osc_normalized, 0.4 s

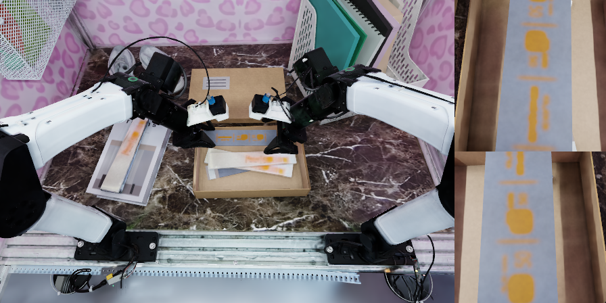R 249 -69 136, 0 64 -77, 100 -1 0, 89. L 243 75 142, 4 -64 -77, -100 -5 -1, 45. Camera -119 1 713, 49 5 -87, 2 -100 -4

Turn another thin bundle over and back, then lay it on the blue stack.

[-0.031, 0.001, -0.012, -0.001, 0.006, 0.016, -0.58, 0.002, 0.001, 0.000, -0.002, -0.003, 0.001, 0.22]
